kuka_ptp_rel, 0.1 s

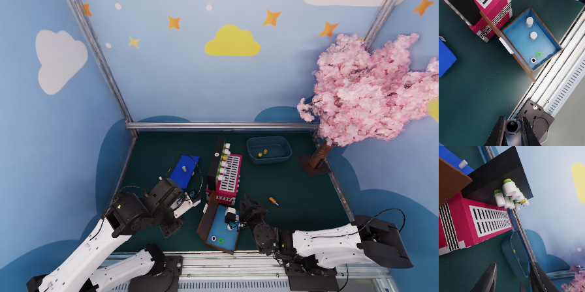R joints 81 71 22 35 63 -53, 196 -45 191, 95 28 -12, 22 -38 90, 37. L joints -45 50 72 -88 2 10, 102 188 251, 26 -30 -92, -83 -56 -4, 18. Camera -131 65 903, 65 -1 -76, -1 -100 1

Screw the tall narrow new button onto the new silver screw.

R: PTP_REL {A1 0.66, A2 1.52, A3 1.75, A4 -0.32, A5 2.46, A6 -1.90}
R: GRIP(37.7)
L: PTP_REL {A1 2.69, A2 2.60, A3 2.75, A4 -0.07, A5 1.09, A6 -0.21}
L: GRIP(0.0)
